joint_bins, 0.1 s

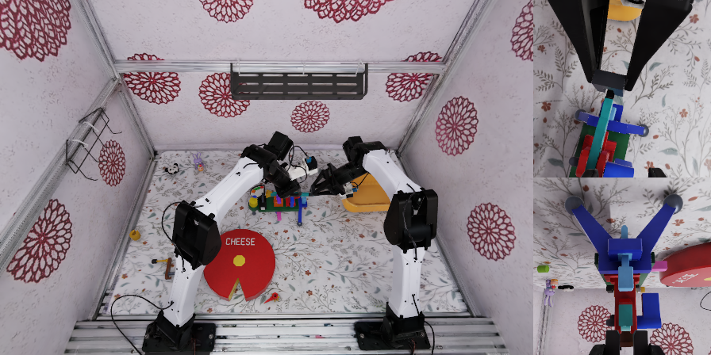R joints 7 126 113 -72 -48 100, 421 -118 153, -3 74 -67, -100 -3 2, 25. L joints -35 124 123 -61 22 34, 392 -42 191, 15 -56 -82, -97 -26 0, 29. Camera -129 61 885, 64 -1 -77, -1 -100 0

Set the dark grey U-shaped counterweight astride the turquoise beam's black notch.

128 128 127 129 128 128 37 128 128 128 128 128 128 87
